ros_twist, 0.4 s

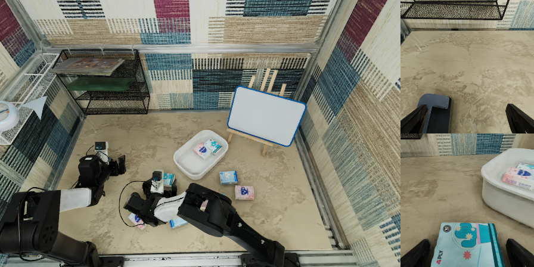R 318 88 29, 94 -16 -31, -16 -99 1, 92. L 399 310 91, 89 0 -45, -1 -100 -1, 93. Camera -107 -63 886, 62 -1 -78, -2 -100 -1

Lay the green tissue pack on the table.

right_twist: {linear: {x: 0.025, y: -0.053, z: 0.135}, angular: {x: 0.05, y: 0.27, z: -0.15}}
right_gripper: {position: 0.093}
left_twist: {linear: {x: 0.000, y: 0.000, z: 0.000}, angular: {x: 0.00, y: 0.00, z: 0.00}}
left_gripper: {position: 0.093}
